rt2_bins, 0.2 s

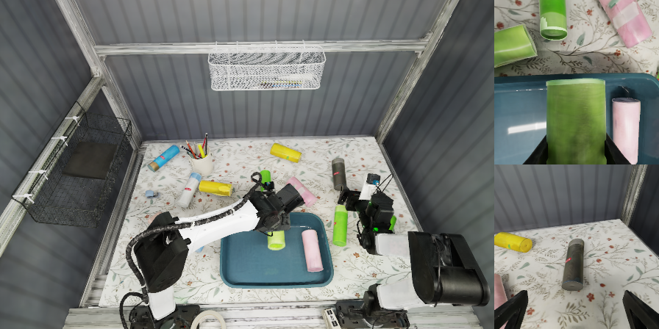R 377 -336 129, 96 -9 -28, -11 -99 -7, 97. L 255 -36 127, 36 -20 -91, -4 -98 20, 42. Camera -123 50 893, 63 0 -78, -2 -100 -2

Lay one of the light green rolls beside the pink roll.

0 128 128 128 128 128 128 0 115 116 118 129 127 128 182
